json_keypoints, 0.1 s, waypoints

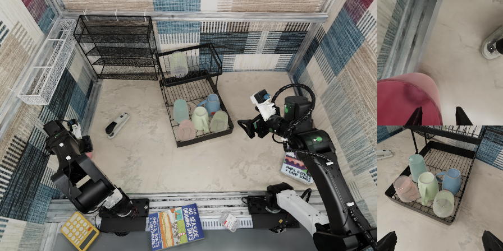R 252 -190 292, 67 52 -53, 61 -79 1, 89. L 241 487 92, 38 13 -91, 32 -95 0, 36. Camera -156 28 920, 51 0 -86, -2 -100 -2
{"right": {"points": [171.8, -252.1, 355.4, 218.9, -146.9, 291.4, 285.8, -233.0, 292.1]}, "left": {"points": [195.2, 471.5, 201.8, 250.0, 460.6, 92.0, 232.3, 513.6, 92.1]}}

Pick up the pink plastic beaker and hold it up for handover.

{"right": {"points": [172.9, -252.4, 355.7, 219.9, -147.4, 291.4, 286.6, -233.5, 291.8]}, "left": {"points": [195.5, 472.0, 189.7, 246.9, 477.4, 81.0, 240.9, 496.5, 80.9]}}
